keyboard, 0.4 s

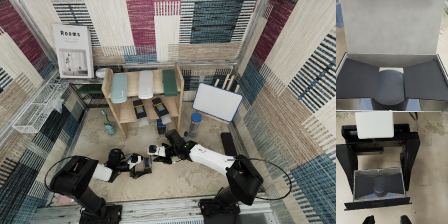R -73 762 307, -78 62 -3, -7 -4 100, 23. L -134 843 295, 95 27 14, 15 -1 -99, 78. Camera 900, 0 77 64, 100 0 0

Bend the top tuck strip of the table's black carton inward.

R> a19 r20 s4 i2 q2 j2 x1 L> x9
